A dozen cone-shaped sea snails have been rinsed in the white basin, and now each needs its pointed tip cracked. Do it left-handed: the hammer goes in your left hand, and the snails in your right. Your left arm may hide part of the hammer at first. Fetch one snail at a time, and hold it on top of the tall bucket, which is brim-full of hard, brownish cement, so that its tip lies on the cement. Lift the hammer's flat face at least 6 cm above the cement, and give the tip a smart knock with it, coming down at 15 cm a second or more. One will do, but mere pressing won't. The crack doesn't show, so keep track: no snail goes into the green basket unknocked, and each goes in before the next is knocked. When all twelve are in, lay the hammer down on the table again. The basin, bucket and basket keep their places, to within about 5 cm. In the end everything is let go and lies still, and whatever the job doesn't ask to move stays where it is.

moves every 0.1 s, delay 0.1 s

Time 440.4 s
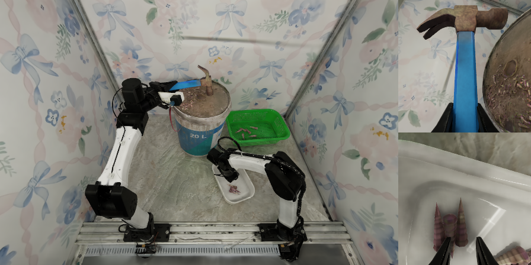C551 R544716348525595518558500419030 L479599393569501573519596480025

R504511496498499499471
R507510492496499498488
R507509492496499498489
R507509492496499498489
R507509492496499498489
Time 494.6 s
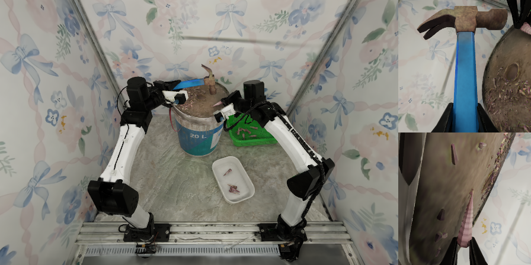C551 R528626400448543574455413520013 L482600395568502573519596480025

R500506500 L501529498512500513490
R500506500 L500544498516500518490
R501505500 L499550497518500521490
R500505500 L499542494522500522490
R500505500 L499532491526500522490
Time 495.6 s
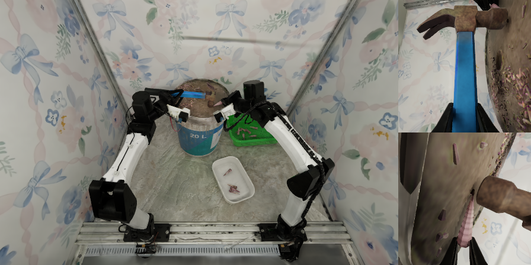C551 R529626400448543574455413520013 L483609394569496572495599510025

R500505500 L492492497483500490490
R500505500 L491491497482500489490
R500505500 L490491498483500490490
R500493500 L488493498480500486490
R500481500 L488497498476501483490
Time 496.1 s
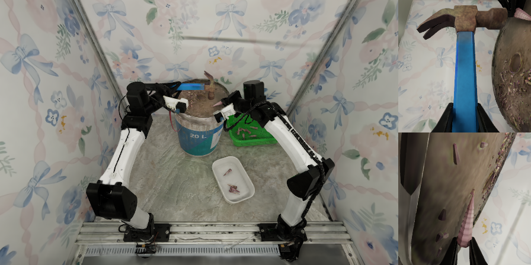C551 R529626400449544574455413520013 L481598393569496573507600499025

R500482500 L491505499478501486490
R500482499 L494510500483501491490
R501483499505500502490 L497514501487501495490
R500482500505499503490 L498515501489501497490
R500482500505499503490 L498514501491501498490
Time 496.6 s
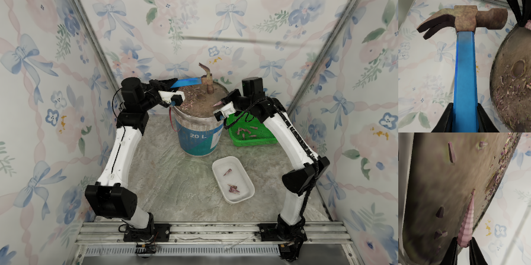C551 R529626400450549571453416525013 L479597392569498573518598486025

R500482500505499503490 L498511501493500498490
R500482500505499503490 L498509500495500499490
R499483500505499503490 L499506500496500499490
R499483500505499503490 L499505500
R499484500505499503490 L500503500
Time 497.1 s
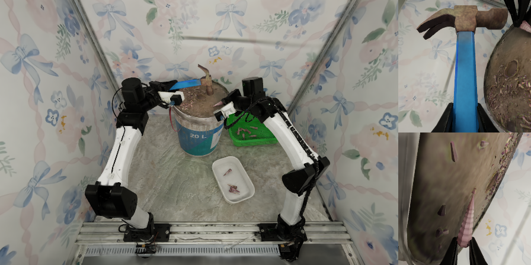C551 R529626400450550571452416525013 L479599393569501573519596480025

R499485500505499503490
R498485500505499503490
R498485500505499503490
R498485500504500503490
R499486500504500503490
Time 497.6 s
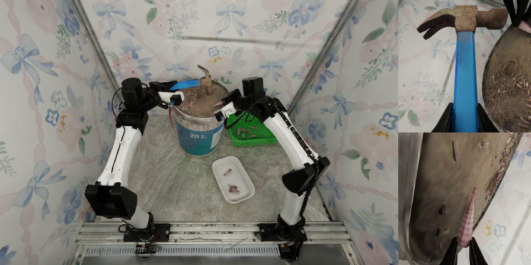C551 R529626400450550571452416525013 L479599393569501573519596480025

R499486500504500503490
R499486500504500503490
R499486500504500503490
R498487500504500503490
R498487499504500503490
R498489499503500503490
R499492499
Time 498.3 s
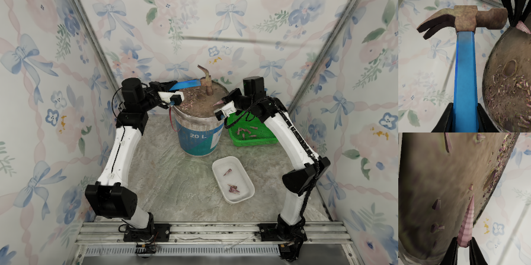C551 R529623401450547573453415522013 L479599393569501573519596480025

R499497499
R498502500
R499504500
R499504500
R500504500
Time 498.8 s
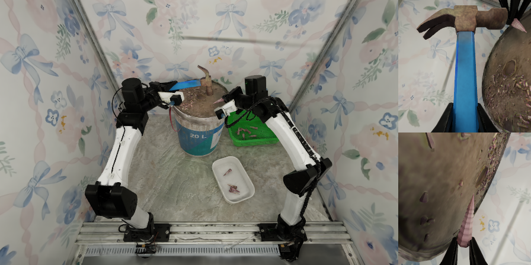C551 R530622400450545574454414521013 L479600393569502573519596479025

R499504500
R500504501
R499502500
R500502500
hold
R500502500
R505496497
R511490494500501499490
R524485490497505501490
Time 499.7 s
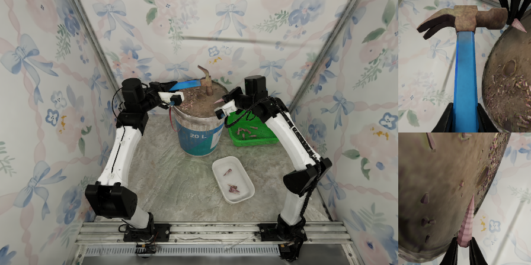C551 R530623400450546574454414522013 L479600393569502573519596479025

R535479487495508503490
R545477485492513506490
R549480484489516508490
R548492486486518509490
R548504490484519509490
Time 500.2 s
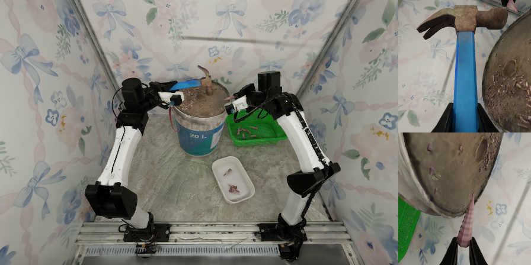C551 R543616398457548576463413534013 L479600393569501573519596480025

R546516494483520510490
R544521497484521510490
R541525500485521511490
R538529503485520511490
R534532507486520511490
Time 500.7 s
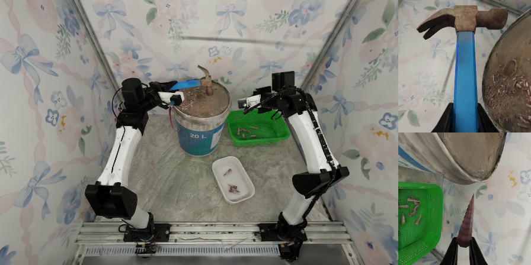C551 R562623399471558576488419558013 L479600393569501573519596480025

R531534509486520511490
R528536510487519511490
R526535512489519511490
R525539516489519511490
R523539518490519511490
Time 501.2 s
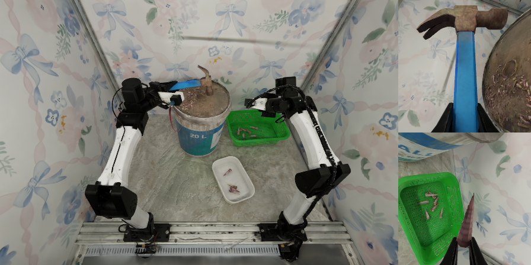C551 R574637401481568571513430570013 L479600393569501573519596480025

R521540520490519511490
R521546522489519510490
R521549522488519510490
R521550522488519510490
R520549521489520510490
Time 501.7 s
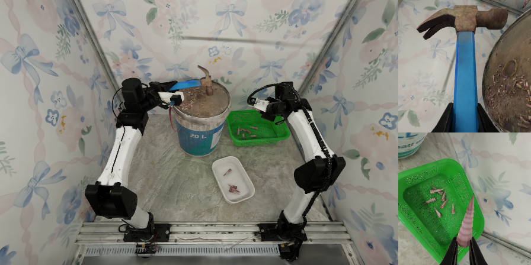C551 R582649407487573567536441572013 L479600393569501573519596480025

R519549520489520510490
R519550519489519510490
R520550519489519509490
R520550518490520509490
R520548518490520509490
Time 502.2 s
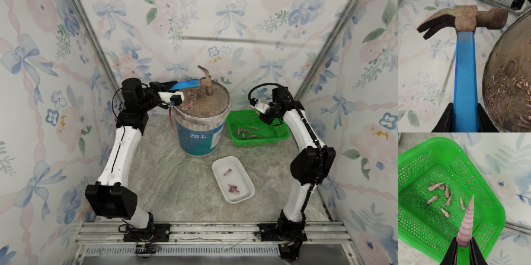C551 R590667414494581558561457567013 L479600393569501573519596480025

R519545518491520509490
R519544518492520508490
R519544518492520508490
R519543517492520508490
R519543517492520507490
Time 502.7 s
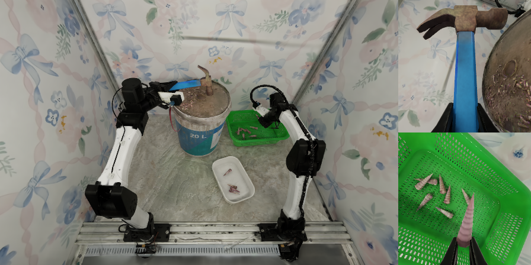C551 R596682419497586550578470555013 L479600393569501573519596480025

R519545514491520507490
R518548511490520507490
R518550507489520507490
R516550504490517505490
R513546500491513504490
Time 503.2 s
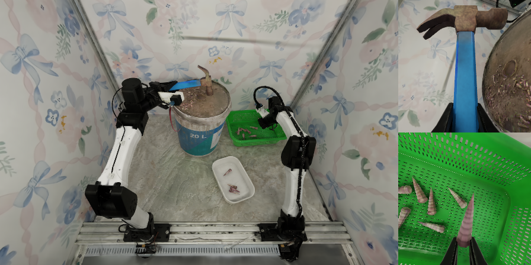C551 R602698426501590544591482536013 L479600393569501573519596480025

R510539499493510502490
R508532501495507501490
R507528502497506501490
R507526502497504501490
R506522501497503500490
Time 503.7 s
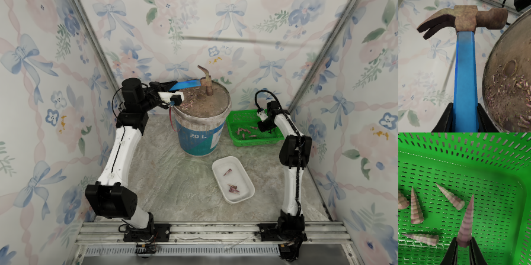C551 R605707426502592540595487527013 L479600393569501573519596480025

R505524499496502500490
R503525498496501499490
R503526498496501499490
R503527498496501499490
R503527497496500499490
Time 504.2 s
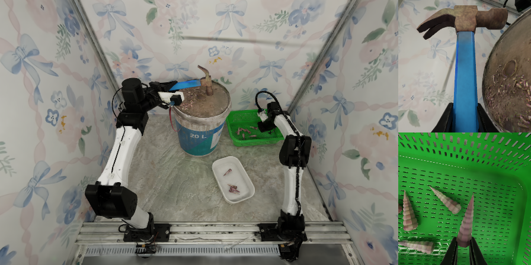C551 R606709427502591540596487525013 L479600393569501573519596480025

R502527495495500499490
R502525495495500499490
R502523495495500499490
R502522495495500499490
R502522495495500500490
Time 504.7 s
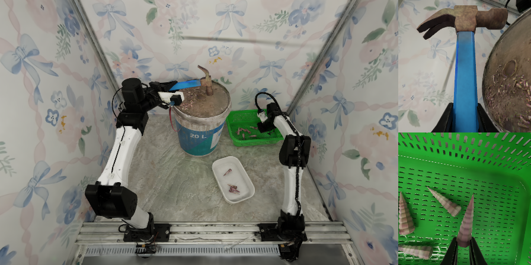C551 R606711428502591541596487525013 L479600393569501573519596480025

R502522494495500500490
R502522494495500499490
R502519494495500499490
R502512496497500499490
R501503498
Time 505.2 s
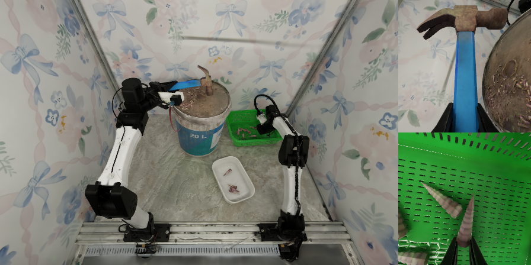C551 R606716426502593537596488525013 L479600393569501573519596480025

R501498499
R501496500
R500497500
R500497500
R500497500
R500497500
R500497500
R499497500
R499497500
R500497500
R500497500500500500518
R500497500500500500518
R500497500500500500515
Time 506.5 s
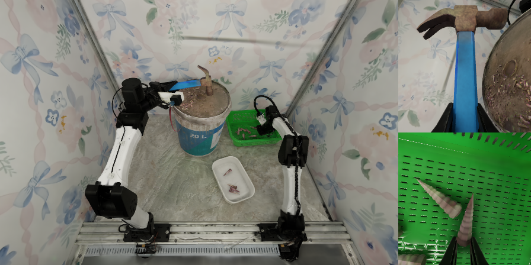C551 R607717426503593537596487524022 L479600393569501573519596480025

R498498499
R498498499
R498498499
R498489498
R497480497
R490461493499507505500
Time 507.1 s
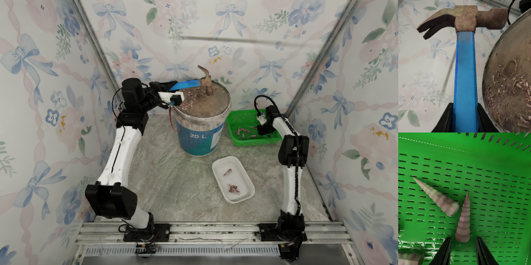C551 R607717425504593535596487524030 L479600393569501573519596480025

R484444491500515508500
R475433484500522511500
R468430477500525512500
R463436468498527513500
R463443463497528513500
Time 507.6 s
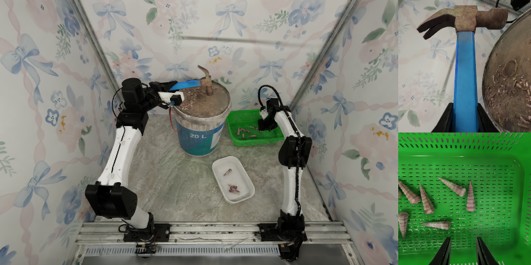C551 R601699420502595532600495507030 L479600393569501573519596480025

R464452458496529513500
R465459454495530513500
R468470453494528511500
R471478457495525510500
R475483461495523509500
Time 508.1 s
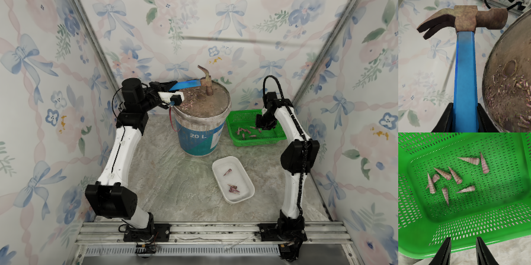C551 R588681404499596527597508477030 L479600393569501573519596480025

R476487462496522508500
R476489463497521507500
R475491461497520506500
R475493462497520506500
R476497463498520506500
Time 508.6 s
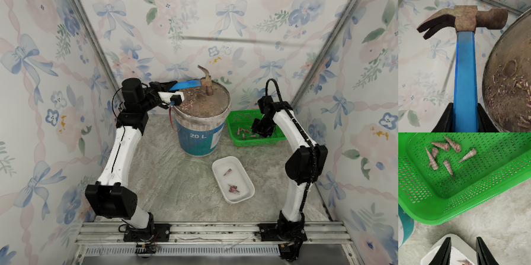C551 R577676386496598520587513453030 L479600393569501573519596480025

R477501463497519505500
R476506465498519505500
R474509469499518505500
R474512470499518505500
R472515475499517504500
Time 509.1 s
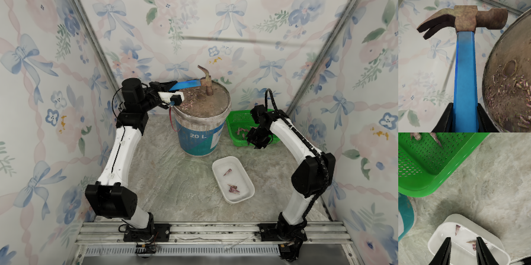C551 R568679368496599513577512437030 L479600393569501573519596480025

R471519478500517504500
R470521480500517504500
R470525484499517503500
R469524490500517503500
R471523494501516503500
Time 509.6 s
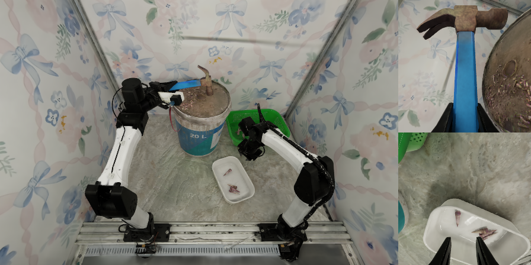C551 R557687358495600508566510426030 L479600393569501573519596480025

R477522496500514502500
R481522500500512501500
R484521502499511501500
R486523502499509500500
R488522501498508499500
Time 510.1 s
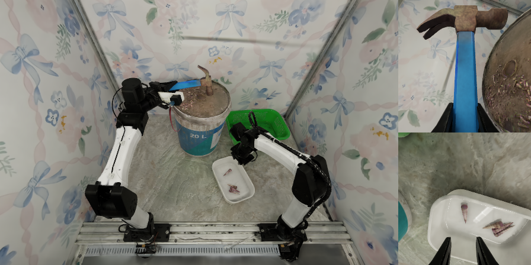C551 R550692356494599509556511418030 L479600393569501573519596480025

R490519501498507499500
R491517501499506499500
R492516501499506499500
R492516501499505499500
R494519501498505499500
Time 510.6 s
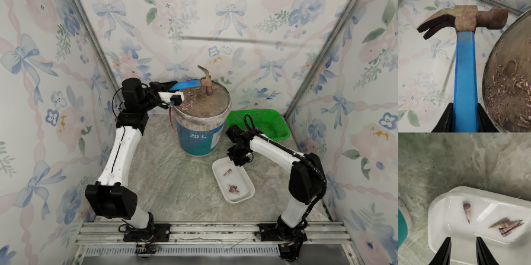C551 R547695356494599508552510415030 L479600393569501573519596480025

R496517501498504498500
R497514500499503498500
R498512499499502498500
R498511499
R499511499
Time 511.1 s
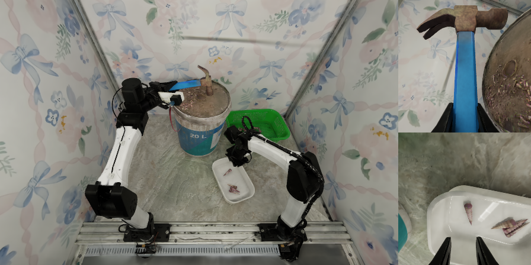C551 R546697357494599508550510414030 L479600393569501573519596480025

R500511499
R500510500
R501507500
R501503501
hold
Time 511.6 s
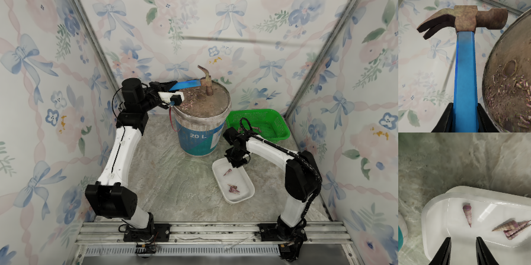C551 R545699356495600506549508413030 L479600393569501573519596480025

hold
hold
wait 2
R500505500
R500510501500501500500
R500523501
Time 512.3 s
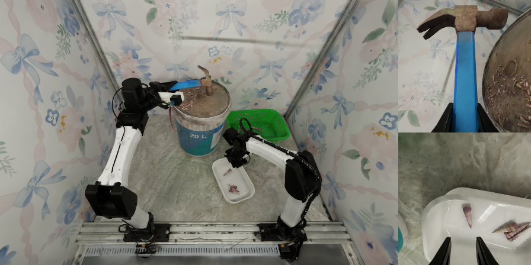C551 R546700357496600507549508413030 L479600393569501573519596480025

R499530502
R499530503
R497525505
R496519507503501502500
R496516506502501502500
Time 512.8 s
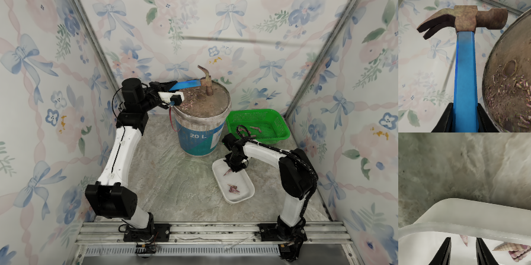C551 R546712356497600506548506413030 L479600393569501573519596480025

R497514505
R497511504
R498510503
R499510503
R499509502
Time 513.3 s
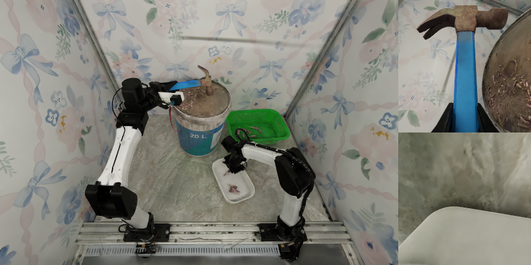C551 R546716356496600507548508413030 L479600393569501573519596480025

R499509501
R499508501
R499506501
R499503501
R499502501
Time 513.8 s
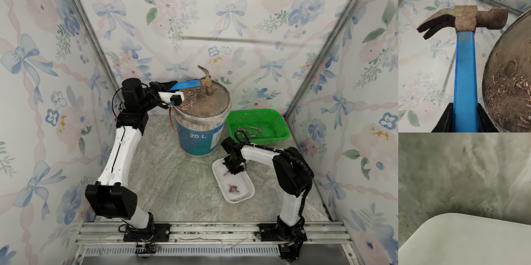C551 R546718356496600507548508413030 L479600393569501573519596480025

R499502501
R500502501
R499502501
R499502501
R499502501
R500502501
R499502501
R499502501
R499502501
R499502501
R499502501500500501470
R499502501500500501470
R499501501501500501487
R499501502501500501487
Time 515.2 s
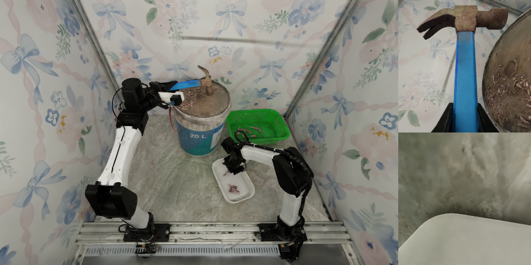C551 R546718356496600507548508412014 L479600393569501573519596480025

R499501501501500501487
R499490501
R499480501
R499469501
R499458501
R500460501
R502467498
R504474495
R504477495
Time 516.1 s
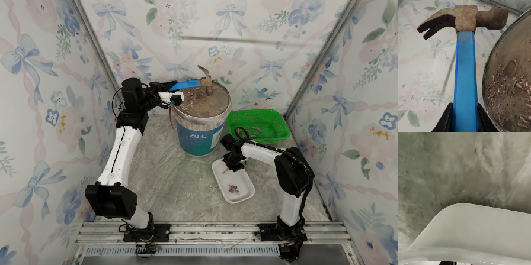C551 R545714358496600507548508412014 L479600393569501573519596480025

R502476497
R502476498
R501478499
R501485499
R501495498
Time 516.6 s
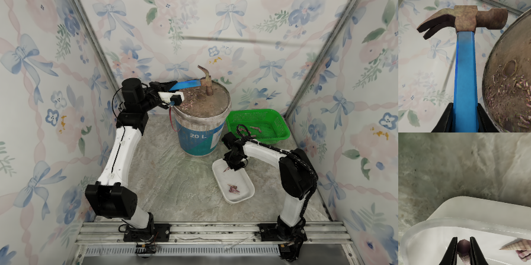C551 R545708358495599509547510413014 L479600393569501573519596480025

R502502498
R501503499
R500503500
R499503500
R500503500
R500502500
R500502501
R500502500
R500502500
R500502500
R501491499
R502481497
R501456498507498503490
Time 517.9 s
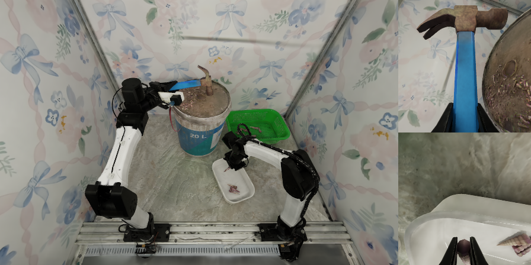C551 R546707357495600507548509412014 L479600393569501573519596480025

R500433499513495506490
R498416504519493509490
R495410509522492509490
R493416512521492507490
R493423513520492505490
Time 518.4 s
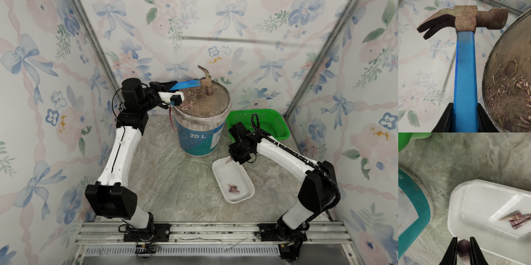C551 R544679359483595528549533419014 L479600393569501573519596480025

R493425514521492504490
R493423515522492504490
R494419516523493505490
R494417518524494505490
R495418520524495504490
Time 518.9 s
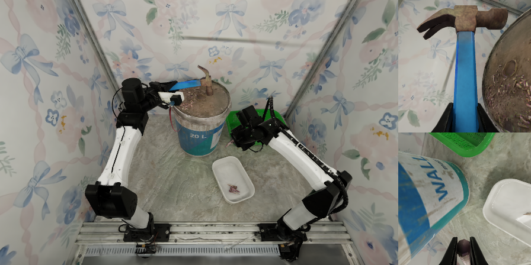C551 R540650367472582549550556434014 L479600393569501573519596480025

R496420523524496504490
R494427530524497503490
R492436538522498502490
R489452543520499501490
R488462547519500501490
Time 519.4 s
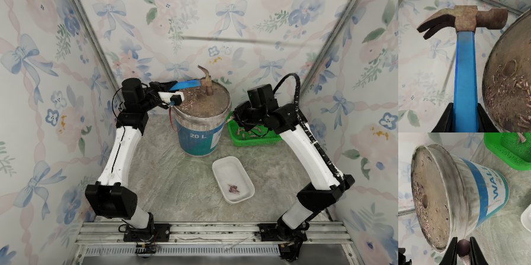C551 R536622376463564568547576454014 L479600393569501573519596480025

R486480546518500501490
R483487548519500502490
R482491548519500503490
R485489539517501503490
R487496533514501502490
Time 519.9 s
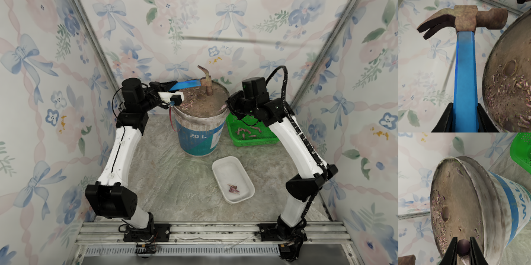C551 R530620392462552576546582467014 L479600393569501573519596480025

R490501526512501502490
R492504523511501502490
R493502520510501502490
R495499515509501502490
R497501512507501501490
